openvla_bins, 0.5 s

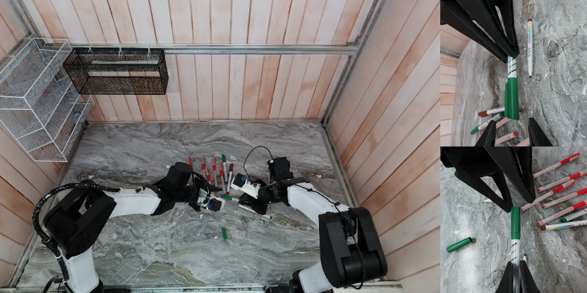R 77 187 880, -67 30 68, 30 -72 62, 9. L -10 170 901, 81 13 58, -22 97 9, 35. Camera 878, 0 -64 -77

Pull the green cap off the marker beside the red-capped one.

128 128 128 128 128 128 0 145 133 128 128 128 126 97
